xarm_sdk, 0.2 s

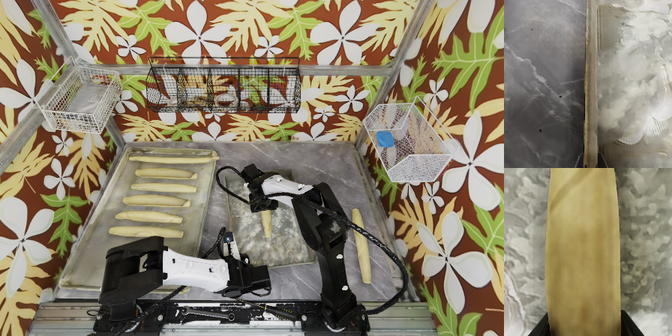R 380 -108 20, 26 -9 -96, 10 -99 12, 41. L 179 3 30, 69 8 -72, 18 -98 7, 8. Camera -118 -57 881, 63 0 -78, 0 -100 0
right.set_servo_cartesian([379.9, -107.6, 20.3, 172.8, -14.5, 7.3])
right.set_gripper_position(374)
left.set_servo_cartesian([178.6, 3.2, 30.0, 174.8, -43.6, 13.9])
left.set_gripper_position(75)

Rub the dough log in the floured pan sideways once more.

right.set_servo_cartesian([361.4, -35.9, 17.5, 175.8, -11.9, 6.8])
right.set_gripper_position(0)
left.set_servo_cartesian([171.8, 15.9, 18.2, 182.4, -41.8, 7.1])
left.set_gripper_position(0)
